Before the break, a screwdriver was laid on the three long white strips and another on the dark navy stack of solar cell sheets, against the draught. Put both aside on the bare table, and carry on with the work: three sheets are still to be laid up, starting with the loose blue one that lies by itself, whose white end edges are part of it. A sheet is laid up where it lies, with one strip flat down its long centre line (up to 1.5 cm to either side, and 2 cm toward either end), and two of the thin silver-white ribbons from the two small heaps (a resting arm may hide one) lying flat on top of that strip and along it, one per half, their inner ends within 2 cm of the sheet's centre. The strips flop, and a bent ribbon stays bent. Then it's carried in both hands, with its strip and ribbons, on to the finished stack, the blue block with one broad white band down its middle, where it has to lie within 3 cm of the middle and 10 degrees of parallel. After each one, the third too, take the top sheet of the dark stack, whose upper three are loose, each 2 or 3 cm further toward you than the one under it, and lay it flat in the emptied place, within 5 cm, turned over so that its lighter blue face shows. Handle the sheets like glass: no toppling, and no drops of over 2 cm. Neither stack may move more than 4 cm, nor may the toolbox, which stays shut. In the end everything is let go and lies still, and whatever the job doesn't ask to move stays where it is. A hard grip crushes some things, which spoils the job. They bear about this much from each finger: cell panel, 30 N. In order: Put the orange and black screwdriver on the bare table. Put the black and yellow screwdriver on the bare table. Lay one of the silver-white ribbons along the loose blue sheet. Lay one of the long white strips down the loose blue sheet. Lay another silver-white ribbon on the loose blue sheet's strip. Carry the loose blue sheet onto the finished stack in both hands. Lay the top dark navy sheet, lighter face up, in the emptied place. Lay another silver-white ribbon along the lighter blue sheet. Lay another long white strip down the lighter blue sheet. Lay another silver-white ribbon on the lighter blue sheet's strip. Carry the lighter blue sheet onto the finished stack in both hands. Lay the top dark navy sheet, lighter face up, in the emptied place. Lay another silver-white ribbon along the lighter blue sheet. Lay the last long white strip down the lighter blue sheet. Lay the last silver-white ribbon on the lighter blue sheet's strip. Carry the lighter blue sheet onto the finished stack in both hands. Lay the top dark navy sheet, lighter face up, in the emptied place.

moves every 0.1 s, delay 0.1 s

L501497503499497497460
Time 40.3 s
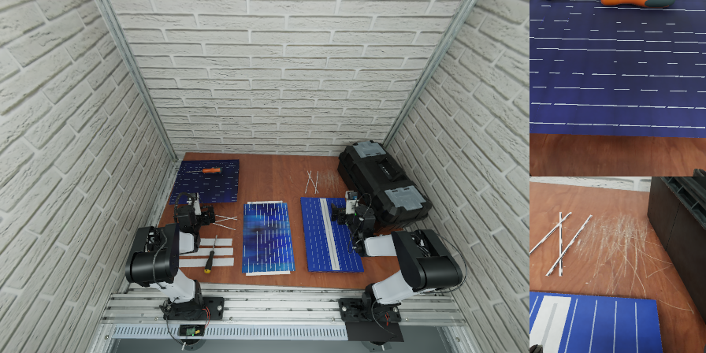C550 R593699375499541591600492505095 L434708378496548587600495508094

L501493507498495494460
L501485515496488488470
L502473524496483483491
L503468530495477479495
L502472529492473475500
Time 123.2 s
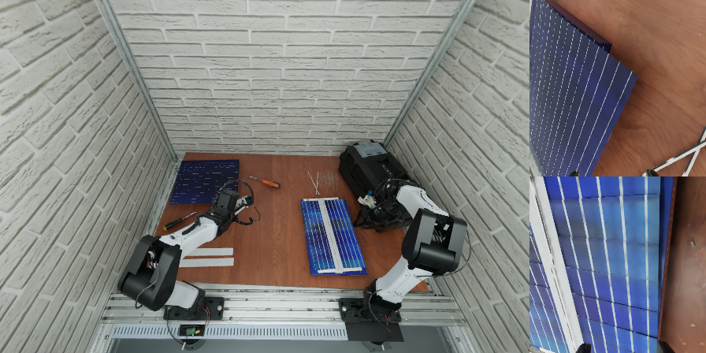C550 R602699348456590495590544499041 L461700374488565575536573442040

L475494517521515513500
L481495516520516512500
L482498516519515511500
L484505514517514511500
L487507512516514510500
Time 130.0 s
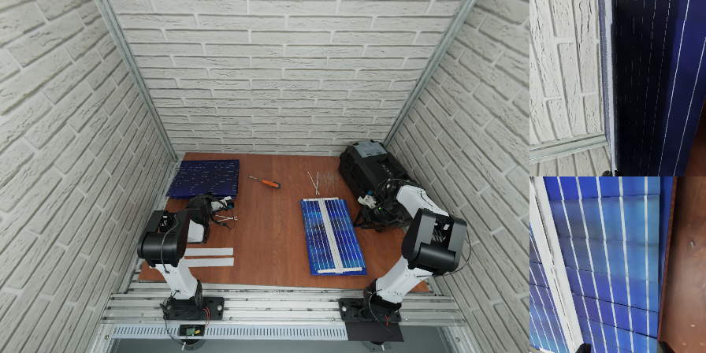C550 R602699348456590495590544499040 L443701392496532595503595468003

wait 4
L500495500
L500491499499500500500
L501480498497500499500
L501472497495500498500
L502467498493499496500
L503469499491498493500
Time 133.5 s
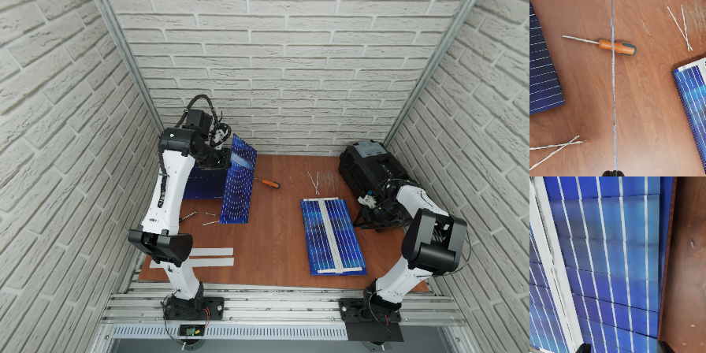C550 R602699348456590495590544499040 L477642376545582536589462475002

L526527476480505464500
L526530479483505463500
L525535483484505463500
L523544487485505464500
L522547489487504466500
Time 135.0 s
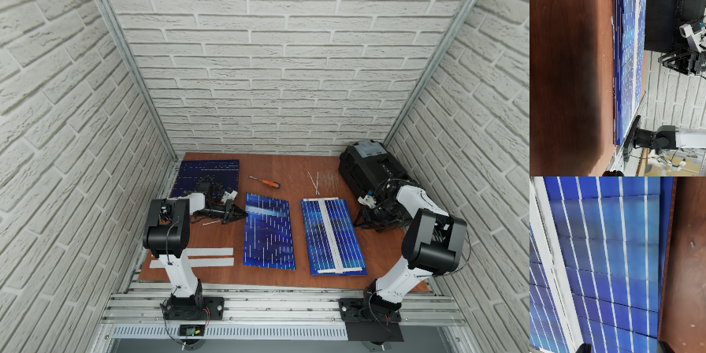C550 R602699348456590495590544499040 L489698361595532502532405504002

L501527496497501495500
L500526495497501496500
L500522494497501496500
L499521493497501497500
L499519492496501498500
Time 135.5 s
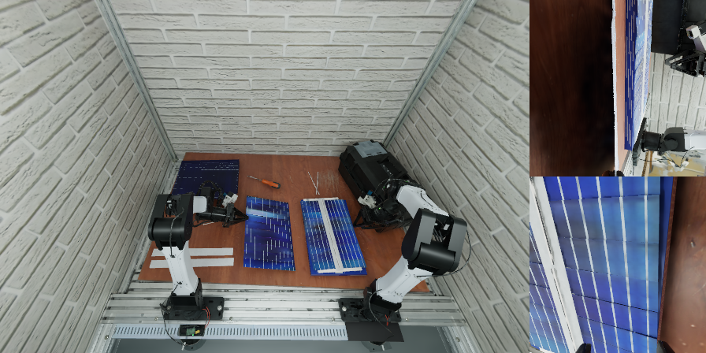C550 R602699348456590495590544499040 L488704362595530502530405503002

L499518492496501498500
L500515492496501499500
L500513492496501499500
L500512492496501500500
L500512492496501500500
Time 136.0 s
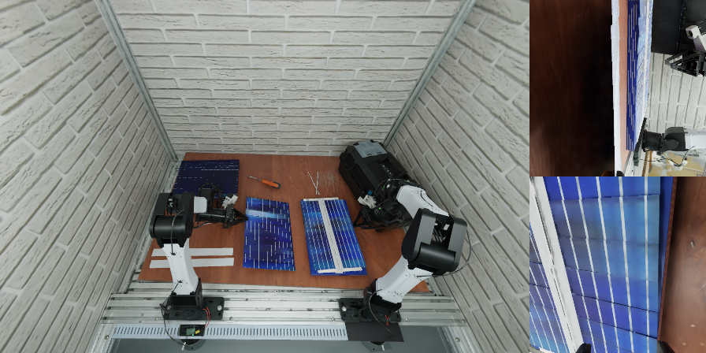C550 R602699348456590495590544499040 L488706362596529502529404502002

L500512492496501500500
L500511492496501500500
L500507493496500500500
L500504496
L500502498
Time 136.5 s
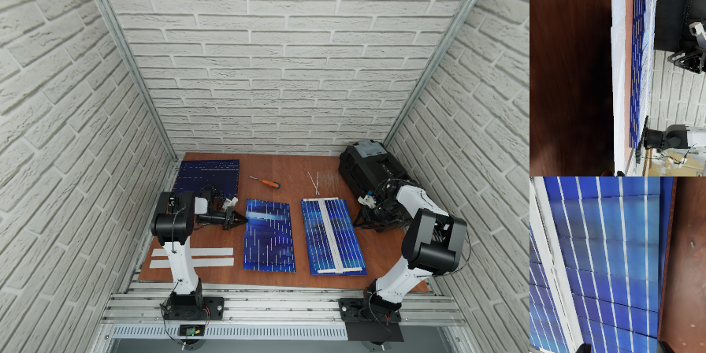C550 R602699348456590495590544499040 L488708360596528501528404503003

hold
hold
L501501500498500500539
L501501500498500500539
L502501500499500500522
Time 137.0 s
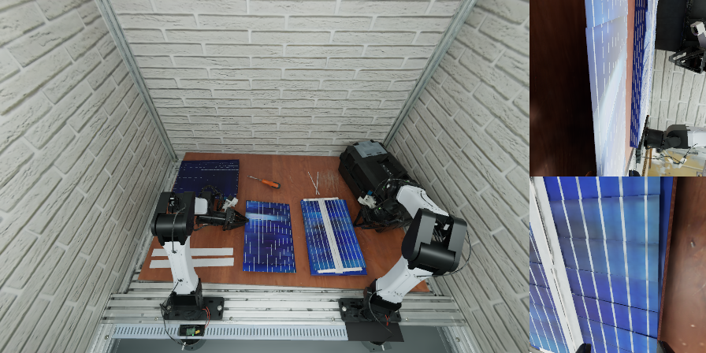C550 R602699348456590495590544499040 L488709360596529501528404504040

L503500500
L505501501
L505502501
L505503502501500502500
L506504501502501503500
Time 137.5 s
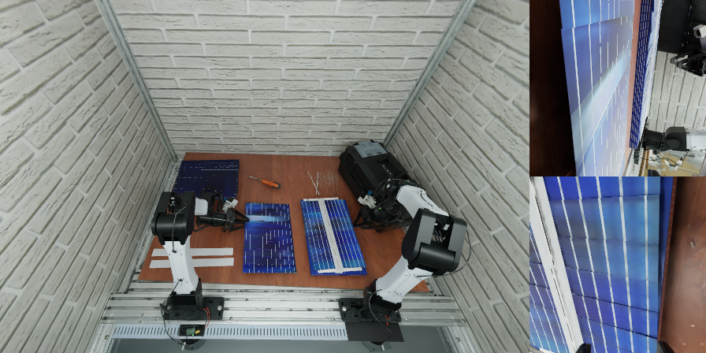C550 R602699348456590495590544499040 L488710360596529501529405508042

L505505501502501506500
L504505501502501507500
R497499506501501499500 L501504502502500509500
R495499512502502498500 L499502502503501510500
R490497527504504495500 L496499502503501510500
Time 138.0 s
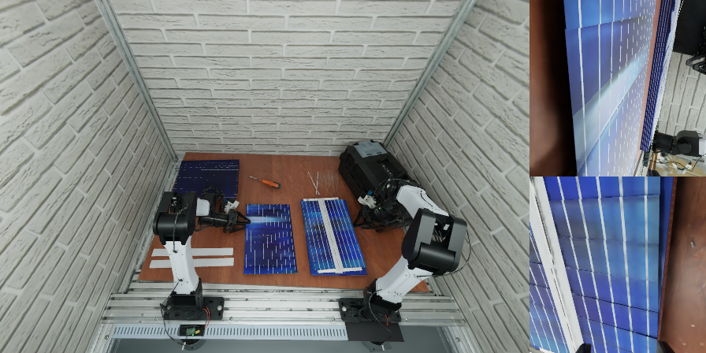C550 R601699348457590496590543499040 L489713359593536500536407509042

R486495540506505493500 L492499503504501512500
R483494552508507490500 L489499503504501514500
R483494558509509488500 L487499503504501515500
R483494562510511487500 L487495503504501515500
R484495564510513487500 L487492503504501516500
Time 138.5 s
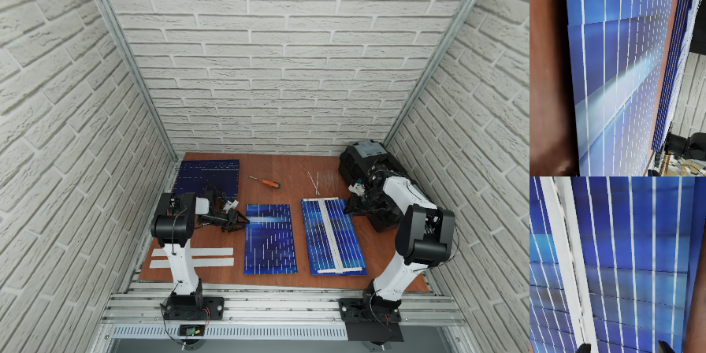C550 R593696366466594505594534500040 L487714359588547499547412509042

R486497564510513486500 L488484503504502517500
R487500563511514486500 L490477503505503518500
R488505561511513486500 L486473500509509518500
R488508559511513486500 L481473494511515518500
R489511560512513486500 L472481484515526519500
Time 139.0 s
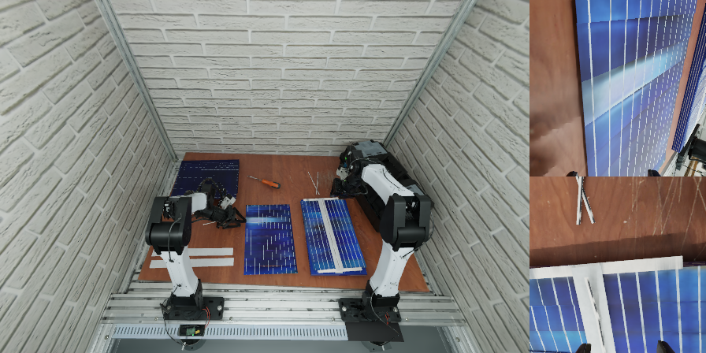C550 R584697388481597517598520493040 L482710359577564498564423503042

R489512560513513486500 L463488475517534520500
R490513559513513486500 L454492468520541521500
R490512558513512486500 L449492466522546521500
R493514553512511488500 L447491466523549521500
R495515548511510490500 L447491468523551521500
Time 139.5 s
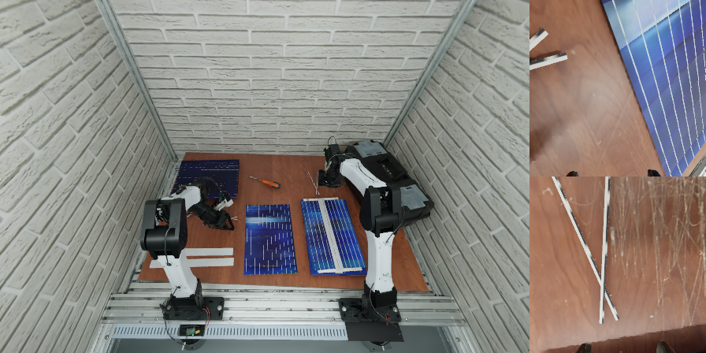C550 R576704408498596528599506486040 L466710349555582483572444460042

R499516538508508492500 L446492468523552521500
R501516532507506494500 L446495465521552522500
R502511523505505496500 L445497465520552522500
R502507517505504497500 L445497468520552522500
R502502513505503498500 L448500474519549520500
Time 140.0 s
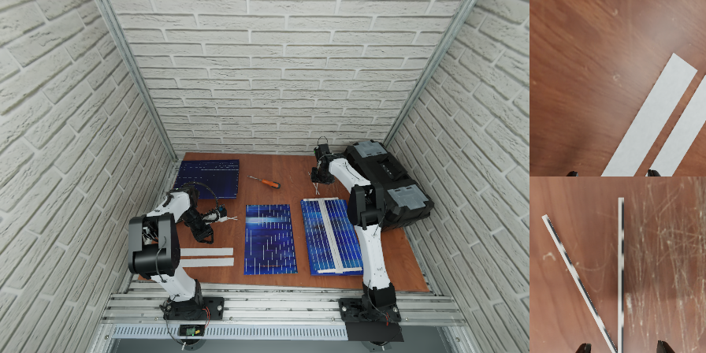C550 R575711417504595531598502481040 L446710335523596484544475414042

R502499510504502498500 L453503481518545519500
R502499510504502498500 L464507490515536515500
R502499510504502498500 L473510497512528512500
R502500508504502498500 L483509504509519508500
R502501507503502498500 L489507507507512506500
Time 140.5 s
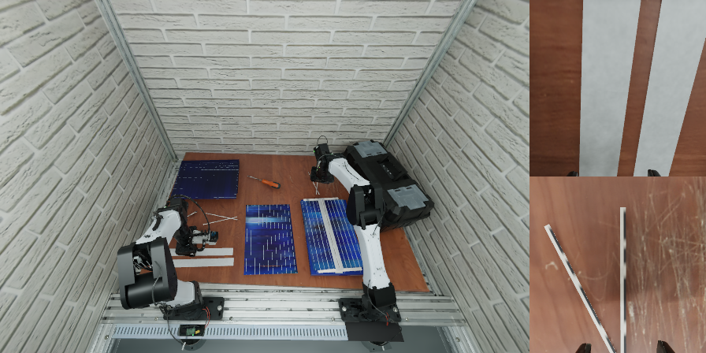C550 R575711418505595532598502481040 L433714327503600492510492401042

R502501506503502498500 L493502508506508504500
R501501505502502499500 L495499507505505502500
R500500504 L497498505504503502500
R499499502 L498497504503502501500
R499498501 L498497503503502501500
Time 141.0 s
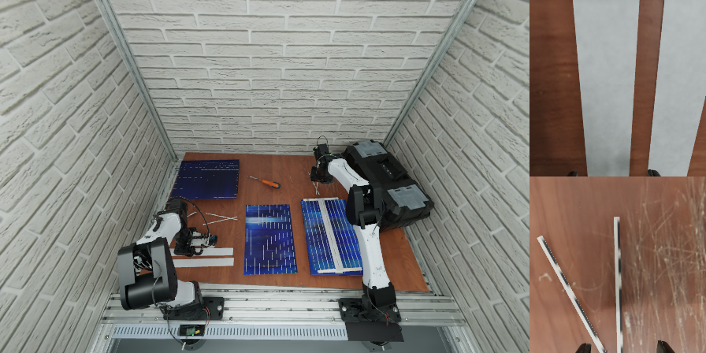C550 R576711419507594534598501479040 L432716328501600495505495400042

R499498501 L499497503502502501500
L499497502
L499497501
L499498501
hold
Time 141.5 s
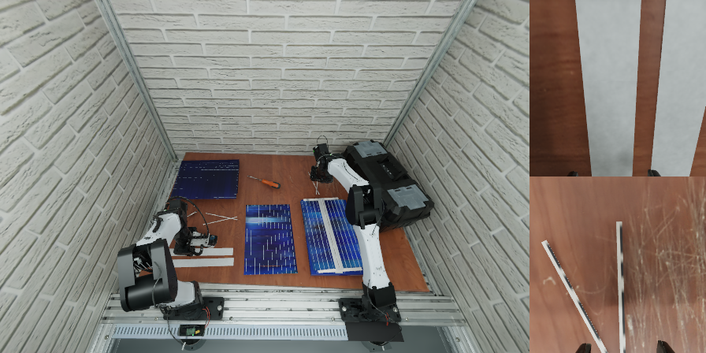C550 R575711420507594535598501479040 L431715329500600497504497400042

hold
hold
R500501500500499500478 L500502501
R501502501500499500478 L500504501
R502505504500499500487 L500509501
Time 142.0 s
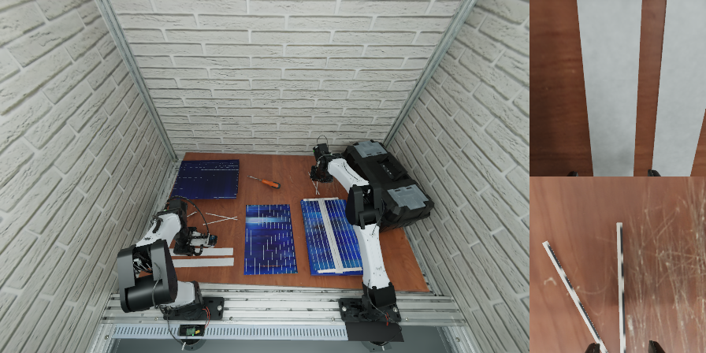C550 R575711420507593535598501479019 L431715329500600497503497400042

R504508506 L501513501
R504513508 L501517500
R504516507 L500518501
R503516505 L500517501
R503514504 L500515502
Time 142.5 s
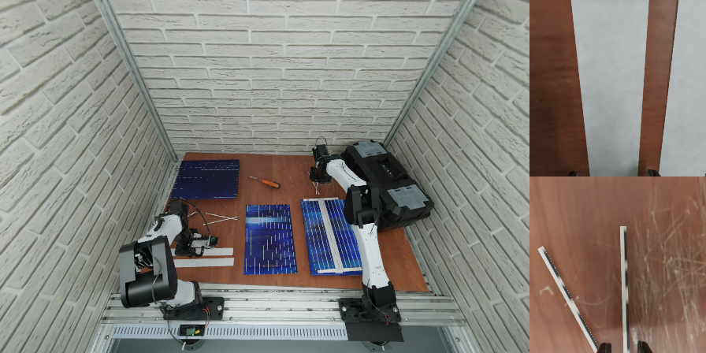C550 R575715421507594534598501479018 L431720329500600497503497400042

R503512504 L500511501
R504514502 L500509501
R504515499 L501506500
R504516497 L501506500
R504514497 L501506500
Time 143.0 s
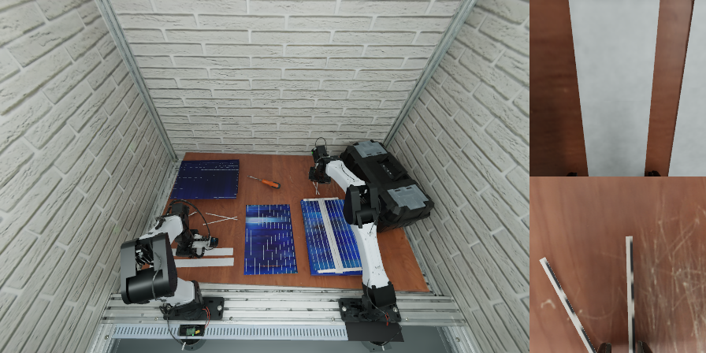C550 R575716423506593537598502479018 L431721329500600497503497400042

R504512497 L501506500
R504511497 L501506500
R504511497 L501506500
R504511497 L501506499
R504509497 L501506498
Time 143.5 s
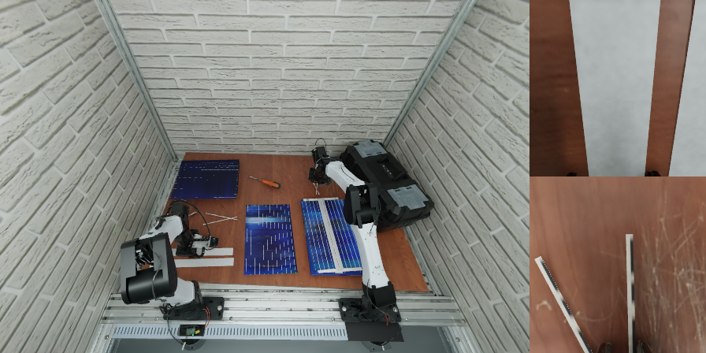C550 R575717422507593536598501479018 L431721329500600498503498400042

R503507498 L501506498
R503506497 L501506498
R502507495497500500500 L501506498
R502506495497500499500 L501506498
R502506495497501499500 L501506498
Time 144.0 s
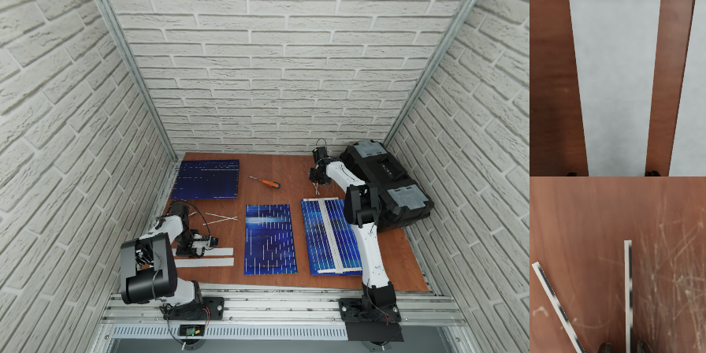C550 R575717423506592538598502480018 L431721329500600498503498400042

R502506495497501499500 L501506498
R502506495497501499482 L501506498499500500483
R502506495497501499482 L501506498499500499483
R502506495497501499494 L501506498499500500491
R502506496 L502506497
R502504496 L502504497
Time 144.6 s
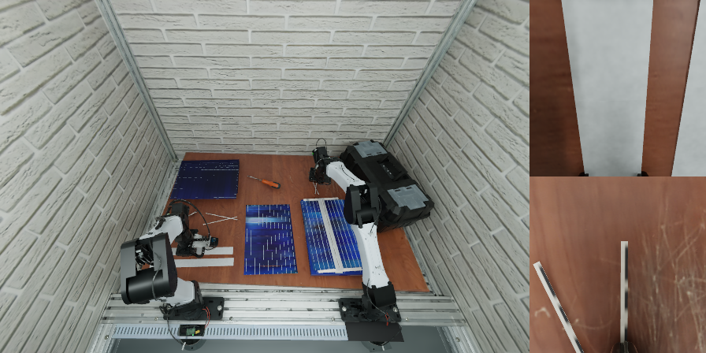C550 R575717424506592538598502480003 L431721330499600498503498400029

R502503496 L501502497
R502498496 L501497496
R502494496 L501492497
R502484495 L501482498
R501475496 L501472498
R500463497 L501464500
R498451501 L500460501
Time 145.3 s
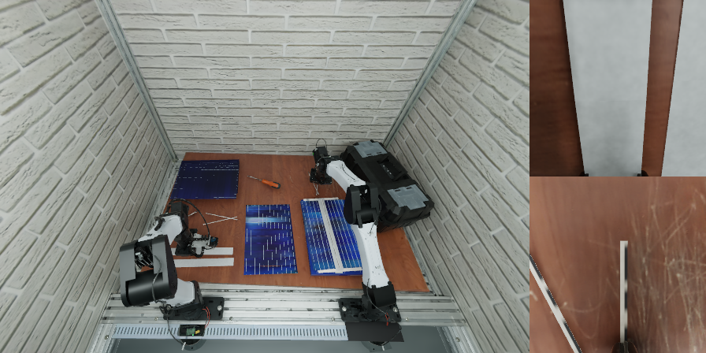C550 R576716420507595531598499480003 L431717330499600499503499400029

R497445504505500501498 L501468497
R497446503505500501498 L502475494497499499500
R498457500504500500498 L503483493497500499500
R498463500503501500498 L502487495
R497473501503501500498 L502489497
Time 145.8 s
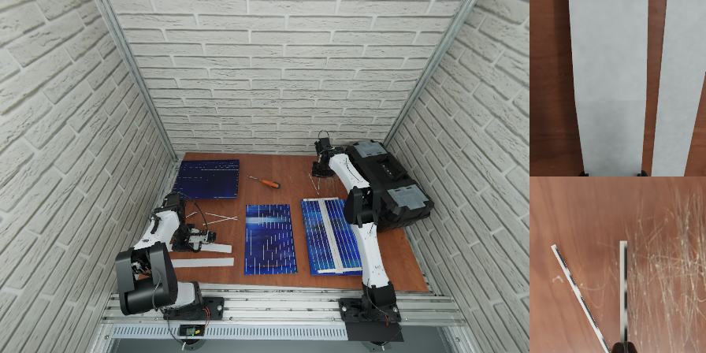C550 R576704420507595531598500480003 L431710329500600497503497400029

R497477503504500500498 L501489500
R497482503504500500498 L501490501
R497483504504500500498 L501490501
R497483506505501501498 L500491501
R496482507506501501498 L500495500
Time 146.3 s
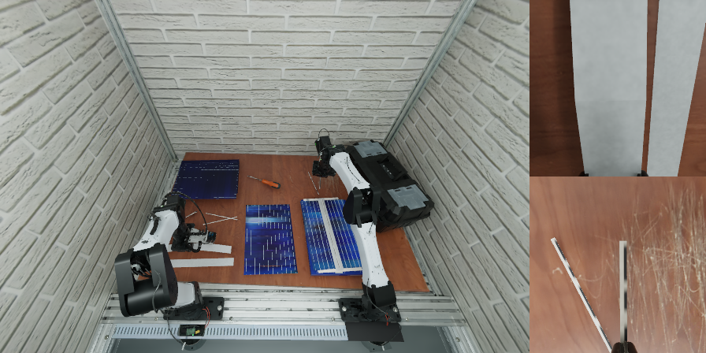C550 R576702419507595530598499480003 L431708330499600497503497400029

R497483507506500501498 L500498500
R497485506505500500498
R498485506505501500498
R499486505504501500498
R500492502
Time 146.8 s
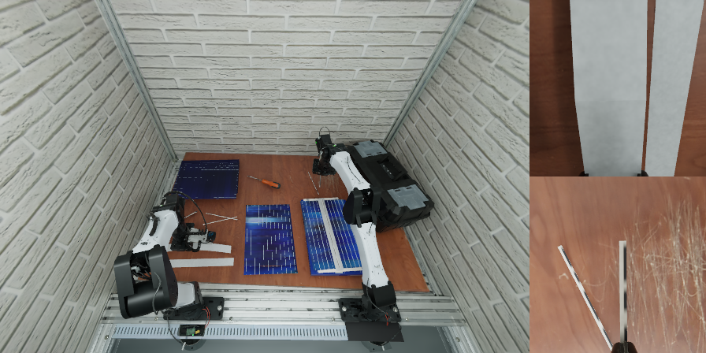C550 R576699421507594534598500479003 L431708329500600497503497400029

R500497500
R500501498
R500501498
R500501498
R499501498
hold
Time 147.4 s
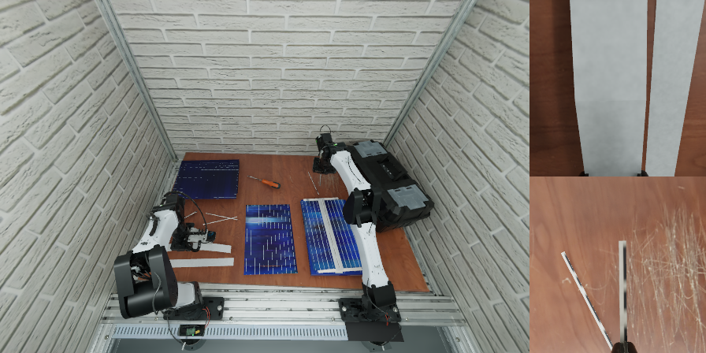C550 R577698421507594534598500479003 L431707329500600497503497400029

hold
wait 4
R498499499 L505498501500496500500
R497498498500499500498 L510497502500492500500
R493495494500498500498 L525494506500481500500
R489492491500497500498 L538492507500471500500
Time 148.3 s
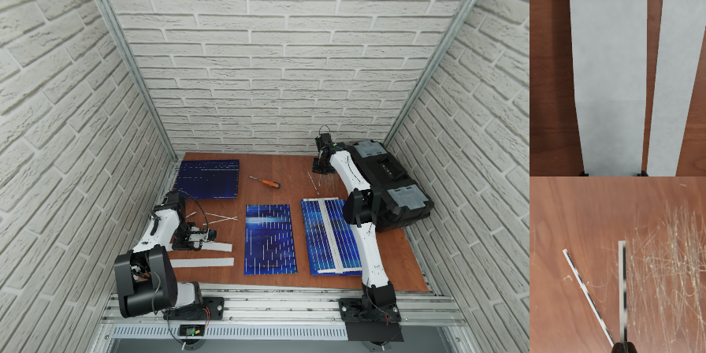C550 R575698421507594534598500479003 L434707331499600498508498400029

R486488487501496500498 L551493508499461499500
R484480487503495501498 L558495508498453499500
R483477488504495501498 L563498509498447499500
R483477489505495502498 L567499510498443499500
R483485487504495501498 L571499512499439500500
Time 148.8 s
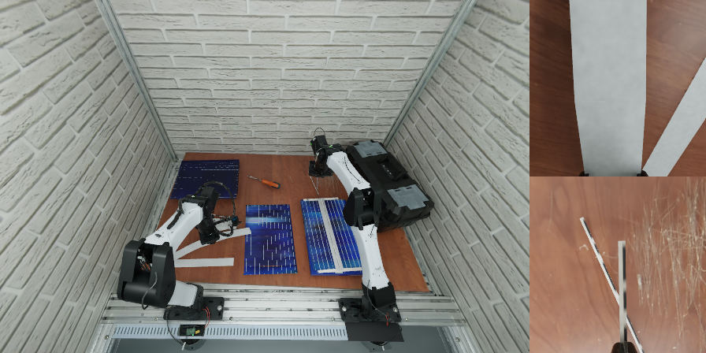C550 R569696415506594532599499484003 L459705336500600498547498412028

R483491483503494501498 L573499514499437500500
R482492483503494501498 L575499516500436500500
R481491484504494502498 L575499516500435500500
R481489485505494502498 L572501514499438500500
R481490484505494502498 L568503513499441500500
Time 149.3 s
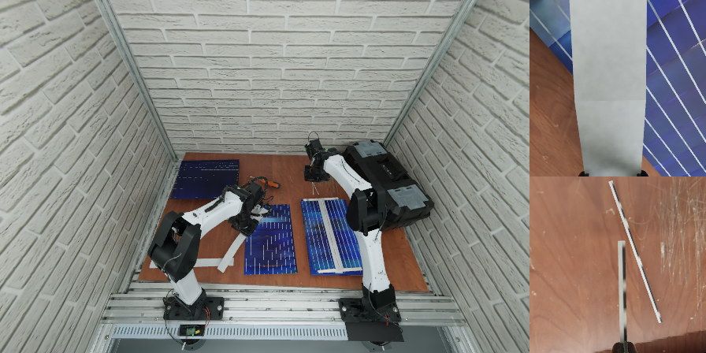C550 R562696406504595532600499491003 L493704345501600499591499459028

R481490483504494502498 L553510509499451501500
R481491483504494502498 L541515506498460502500
R481492483504494502498 L522523502498473502500
R481493482503494502498 L512527501499482502500
R483493483503495502498 L504528500500489502500
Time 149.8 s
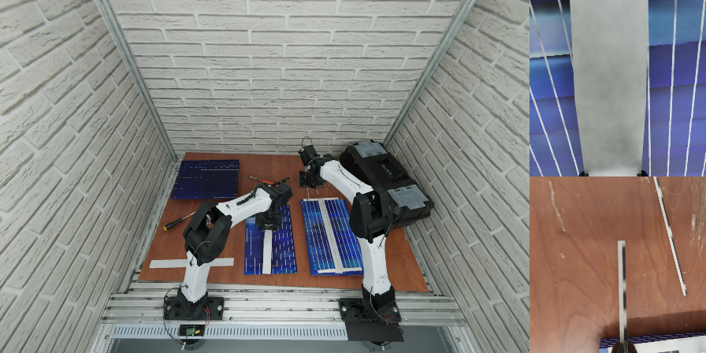C550 R555696398501595533600499499003 L511710349502600498600498500028

R484493485503495502498 L501530500500494501500
R489494488503497501498 L498528498500496502500
R493493492503498501498 L498525498500498502500
R497494496503499501498 L498518499
R500494499 L498514499
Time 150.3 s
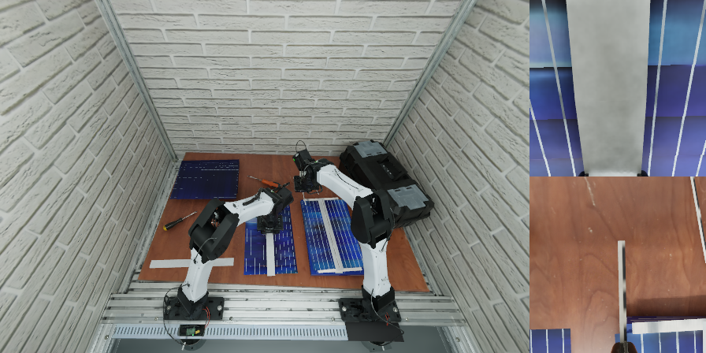C550 R549696394499594533600500504003 L512717349502600499600498504028

R502494499 L497511498
R502494499 L496510497
R502494499 L495509496
R502494499 L495509496499499503500
R501494500 L495509496499499503500
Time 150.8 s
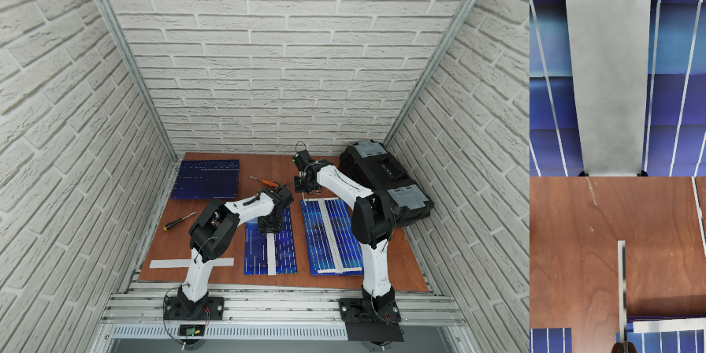C550 R550695393499594534600500504003 L512718349503600499600497504028

R501496501 L495508496
L496505498
R501502500 L498502500
R501502499 L499500502
hold
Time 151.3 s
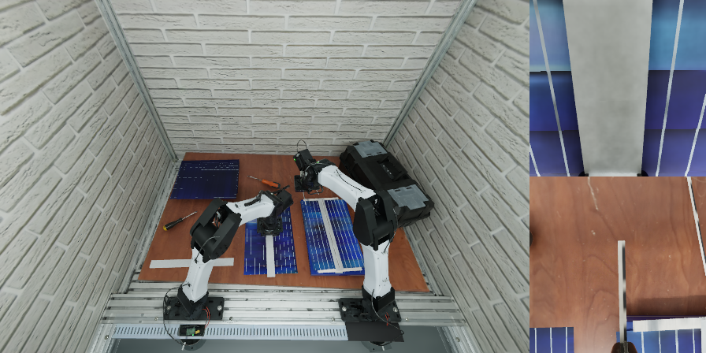C550 R550694394498593536600500504003 L511720348501600498600499505028

hold
hold
hold
hold
L500500500500500500514
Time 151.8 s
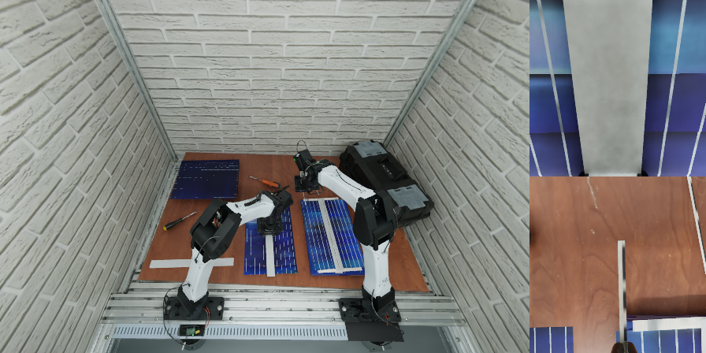C550 R550694394498593536600500504003 L511720349500600499600500505028

L500499500500500500514
L500499500500500500509
hold
hold
hold
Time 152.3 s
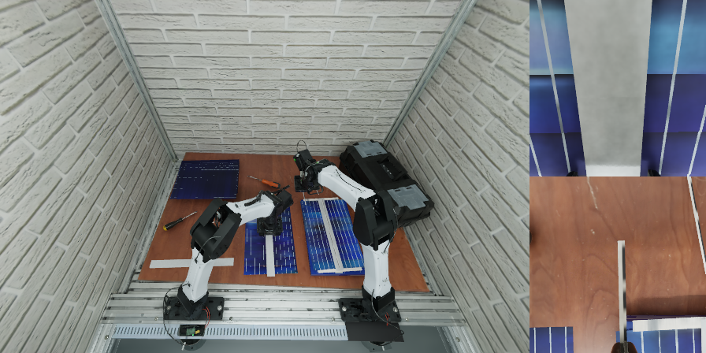C550 R550694394498593536600500504003 L511720349500600499600500505041

L501498500
L500497500
L500490500
L499482501
L493474504500507499500
L487468507501514499500
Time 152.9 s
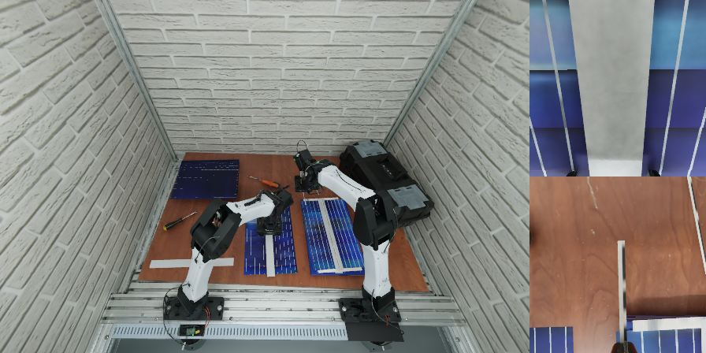C550 R550694394498593536600500504003 L510718348499600497600501503041

L473470512501528499500
L462470518501538498500
L454475523502548497500
L450482522501555498500
L448489519500560499500
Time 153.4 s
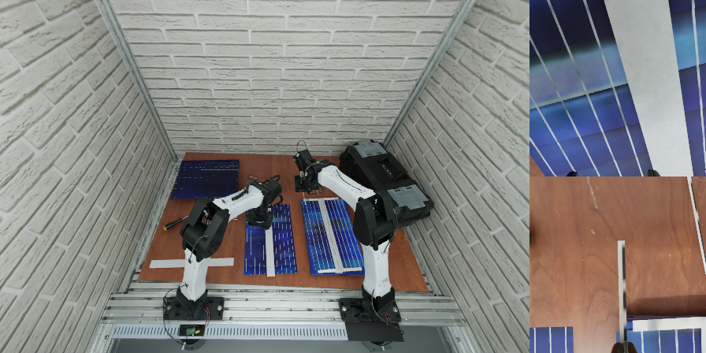C550 R550694394498593536600500504003 L497712355500600497594499466041

L449491518500563499500
L449491518501564499500
L449489519501565498500
R495502497 L450488520502565497500
R490504494 L451488520502566497500
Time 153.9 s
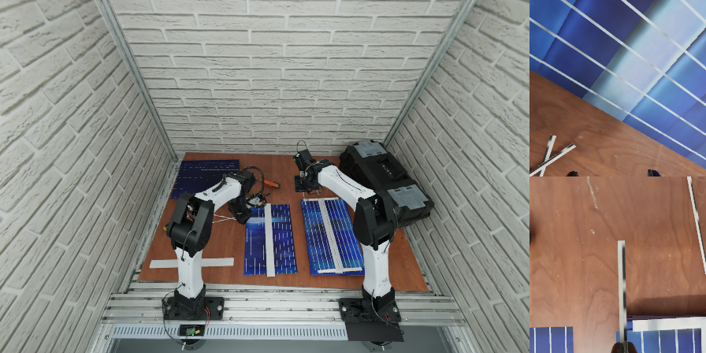C550 R550694394498593536600500504003 L476713363498600495552497414041

R477508487 L456490519502562497500
R465511481 L461493519502559497500
R454513477 L472498516502548497500
R450515475 L481505513502538498500
R449518475501503501498 L491509508501525498500
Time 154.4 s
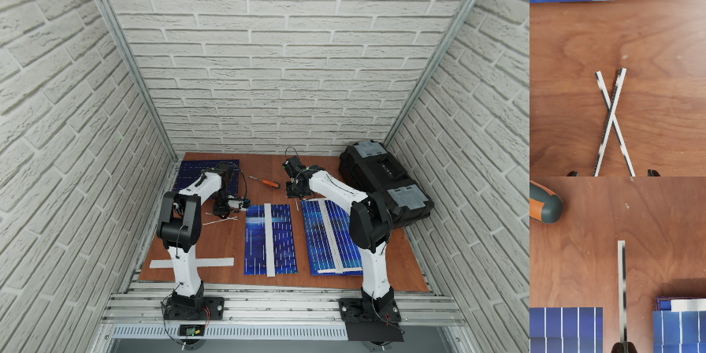C550 R536697385498594535600500507003 L459712368497600496494496400041

R451523475500504501498 L497511506501516498500
R453530476499504500498 L499507504501509497500
R454534477499505499498 L499505501500505498500
R460534482499505499498 L499503500500503498500
R464531487500505500498 L500503499499502498500
